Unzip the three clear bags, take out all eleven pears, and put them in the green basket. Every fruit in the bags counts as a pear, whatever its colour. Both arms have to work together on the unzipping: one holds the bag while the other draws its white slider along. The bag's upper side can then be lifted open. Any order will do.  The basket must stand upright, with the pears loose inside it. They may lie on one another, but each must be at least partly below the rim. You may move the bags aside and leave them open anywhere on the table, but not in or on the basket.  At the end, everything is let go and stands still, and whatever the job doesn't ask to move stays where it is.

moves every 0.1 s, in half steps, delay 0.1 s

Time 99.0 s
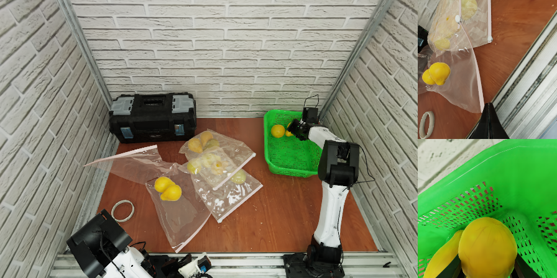C551 R609707438503568573584539461048 L486701288531559575559550437000

hold
R500498498498500500520
R500498498498500500520
R500498498498500500512
hold
hold
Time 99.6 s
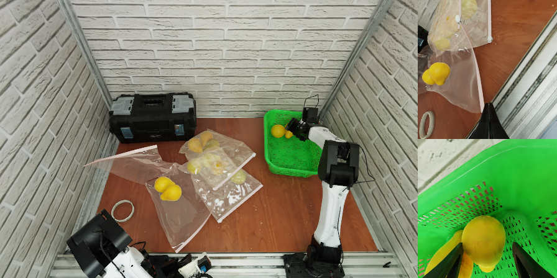C551 R609707438503568573584539461067 L486701288531559575559550437000

hold
R498452482
R496404466
R495358454
R497320450508500499500
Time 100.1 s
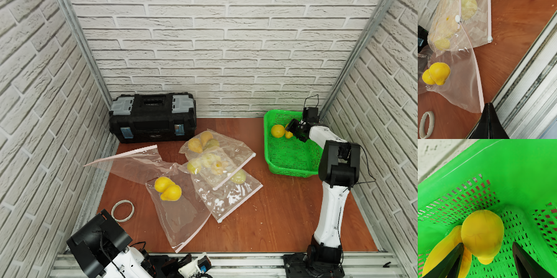C551 R608705435502571571583538460067 L486701288531559575559550437000

R498360462508500499509
R488392459502500500509
R479418452498500500505
R458434442497484492500
R445428439503470486500
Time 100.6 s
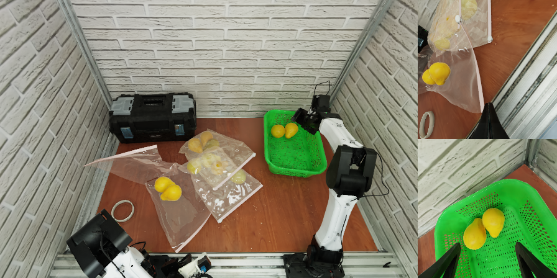C551 R607682428502569573584538461076 L486701288531559575559550437000

R423444440506460481500
R416466444506456479500
R414486447506456479500
R415486455508456481500
R417478458512456481500
